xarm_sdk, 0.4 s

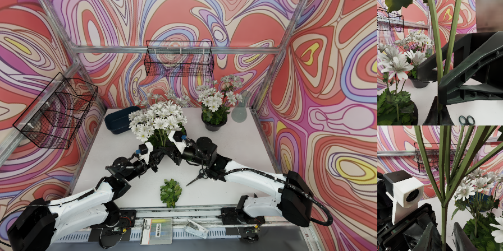R 210 55 301, 35 93 -3, 94 -35 0, 23. L 217 52 256, 53 -84 14, -84 -54 -2, 3. Camera -145 -34 857, 64 -2 -77, -2 -100 1
right.set_servo_cartesian([210.4, 55.1, 301.2, -171.4, -88.4, 60.6])
right.set_gripper_position(206)
left.set_servo_cartesian([217.4, 51.5, 255.7, -7.7, -81.9, 130.3])
left.set_gripper_position(30)

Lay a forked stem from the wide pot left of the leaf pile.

right.set_servo_cartesian([196.8, 24.6, 298.1, -171.6, -88.0, 61.1])
right.set_gripper_position(208)
left.set_servo_cartesian([193.1, 91.0, 276.2, 28.4, -83.7, 97.4])
left.set_gripper_position(10)
